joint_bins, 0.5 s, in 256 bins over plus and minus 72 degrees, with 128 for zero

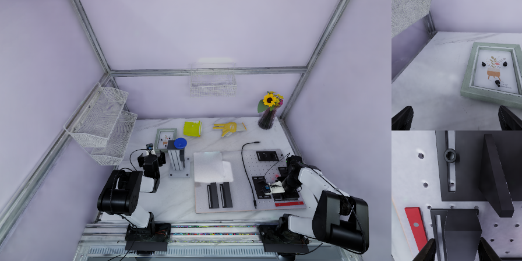R joints -14 75 37 -53 0 -107, 174 -345 40, -2 0 -100, 100 6 -2, 44. L joints -2 91 19 52 -21 0, 375 347 95, 89 32 -33, 29 -95 -12, 95. Camera -117 64 879, 65 3 -76, 2 -100 -3

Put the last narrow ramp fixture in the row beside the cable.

128 128 128 128 128 128 122 128 128 128 128 128 128 255
